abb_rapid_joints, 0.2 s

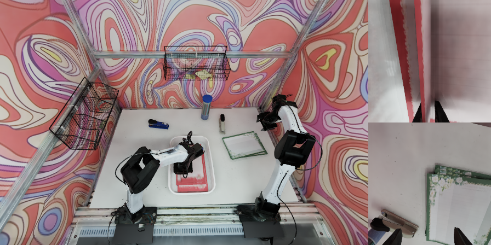R joints -17 122 114 -68 -9 59, 456 -417 138, 28 8 -96, -92 -24 -30, 59. L joints -50 107 69 -58 -6 -52, 206 81 30, 0 14 -99, 3 -99 -14, 11. Camera -123 64 882, 64 0 -77, -1 -100 0
T_ROB_R: MoveAbsJ [-16.8,121.9,113.5,-67.7,-9.4,59.3], vmax, fine, tool0;
T_ROB_R: g_MoveTo 58.8;
T_ROB_L: MoveAbsJ [-50.2,107.1,69.0,-57.9,-5.8,-51.6], vmax, fine, tool0;
T_ROB_L: g_MoveTo 11.3;

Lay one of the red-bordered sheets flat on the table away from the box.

T_ROB_R: MoveAbsJ [-16.8,122.4,113.8,-67.8,-9.5,59.3], vmax, fine, tool0;
T_ROB_R: g_MoveTo 58.9;
T_ROB_L: MoveAbsJ [-47.6,102.1,63.9,-52.5,-0.6,-48.2], vmax, fine, tool0;
T_ROB_L: g_MoveTo 1.2;
